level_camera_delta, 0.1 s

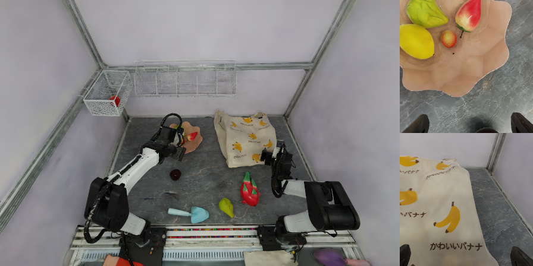R 395 765 500, 26 31 91, 96 -11 -24, 96. L -128 730 490, 16 81 56, 90 11 -42, 77. Camera 882, -1 77 64, 100 1 0

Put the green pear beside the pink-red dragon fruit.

R500500500500500500500 L494494529499502509501
